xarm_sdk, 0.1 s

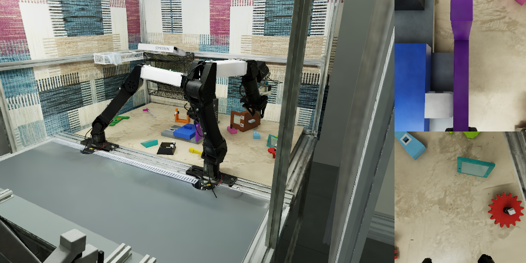R 275 -393 194, 43 -13 -89, -30 -95 0, 41. L 289 -117 101, 50 -1 -87, -3 -100 -1, 10. Camera -864 -705 576, 82 44 -37, 47 -88 0
right.set_servo_cartesian([275.5, -392.6, 193.9, -179.8, -26.7, -17.7])
right.set_gripper_position(372)
left.set_servo_cartesian([288.6, -116.7, 101.3, -179.6, -29.7, -2.2])
left.set_gripper_position(89)

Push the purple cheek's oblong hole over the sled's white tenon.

right.set_gripper_position(378)
left.set_servo_cartesian([290.7, -116.3, 103.2, -179.9, -30.4, -2.0])
left.set_gripper_position(0)
